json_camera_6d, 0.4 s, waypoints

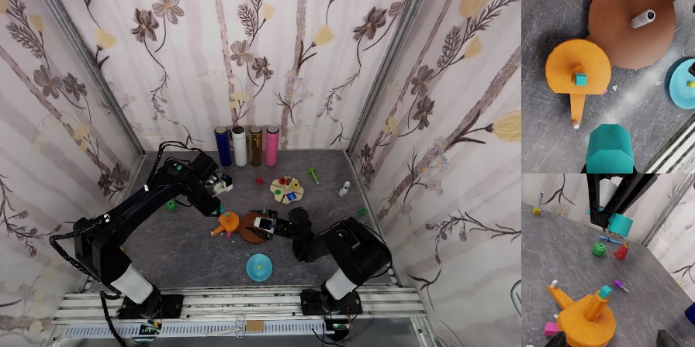R -34 170 809, -95 -19 26, 24 -95 19, 57. L -159 138 782, 30 60 74, 70 39 -60, 17. Camera 877, 0 -64 -77
{"right": {"position": [-0.034, 0.170, 0.809], "rotation": [-0.206, -0.243, -0.948, 0.243, -0.951, 0.191], "gripper": 0.057}, "left": {"position": [-0.159, 0.138, 0.782], "rotation": [0.648, -0.700, 0.300, 0.700, 0.392, -0.597], "gripper": 0.017}}

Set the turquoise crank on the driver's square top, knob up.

{"right": {"position": [-0.034, 0.170, 0.809], "rotation": [-0.207, -0.241, -0.948, 0.244, -0.951, 0.189], "gripper": 0.057}, "left": {"position": [-0.157, 0.139, 0.816], "rotation": [0.742, -0.547, 0.387, 0.667, 0.550, -0.503], "gripper": 0.000}}
